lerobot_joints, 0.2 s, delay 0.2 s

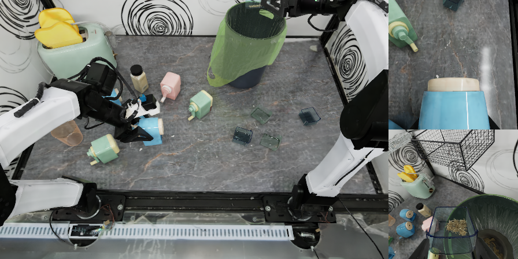R joints -4 101 103 -38 -53 -7, 464 -199 342, 54 76 -35, 67 -64 -36, 53. L joints -15 71 45 -47 40 60, 203 136 114, 3 -67 -74, -99 -11 7, 57. Camera -129 -1 703, 49 0 -87, 1 -100 0
{"right_j1.pos": -4.1, "right_j2.pos": 101.2, "right_j3.pos": 103.2, "right_j4.pos": -37.6, "right_j5.pos": -52.8, "right_j6.pos": -6.8, "right_grip.pos": 58, "left_j1.pos": -15.5, "left_j2.pos": 71.5, "left_j3.pos": 44.7, "left_j4.pos": -47.2, "left_j5.pos": 39.8, "left_j6.pos": 60.0, "left_grip.pos": 61}

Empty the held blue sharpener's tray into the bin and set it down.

{"right_j1.pos": -5.0, "right_j2.pos": 105.9, "right_j3.pos": 109.0, "right_j4.pos": -40.8, "right_j5.pos": -51.1, "right_j6.pos": 11.0, "right_grip.pos": 54, "left_j1.pos": -15.6, "left_j2.pos": 66.2, "left_j3.pos": 34.2, "left_j4.pos": -36.3, "left_j5.pos": 34.9, "left_j6.pos": 53.3, "left_grip.pos": 43}
